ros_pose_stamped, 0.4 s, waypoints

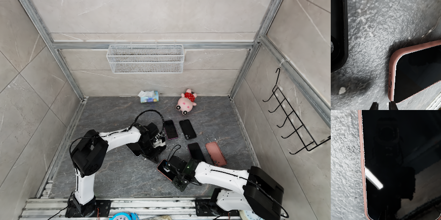R 115 -135 24, 10 13 -99, 78 -63 0, 0. L 221 -6 34, -32 -36 -88, -52 -70 48, 13. Camera -117 -57 888, 64 -1 -77, -1 -100 0
right_pose: {position: {x: 0.1155, y: -0.1348, z: 0.0244}, orientation: {x: -0.898, y: -0.431, z: -0.073, w: 0.036}}
right_gripper: {position: 0.0000}
left_pose: {position: {x: 0.2205, y: -0.0063, z: 0.0344}, orientation: {x: 0.918, y: -0.310, z: -0.096, w: 0.229}}
left_gripper: {position: 0.0125}

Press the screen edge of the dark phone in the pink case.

right_pose: {position: {x: 0.1123, y: -0.1411, z: 0.0369}, orientation: {x: -0.900, y: -0.432, z: -0.058, w: 0.026}}
left_pose: {position: {x: 0.2205, y: -0.0062, z: 0.0344}, orientation: {x: 0.918, y: -0.310, z: -0.096, w: 0.229}}
left_gripper: {position: 0.0120}
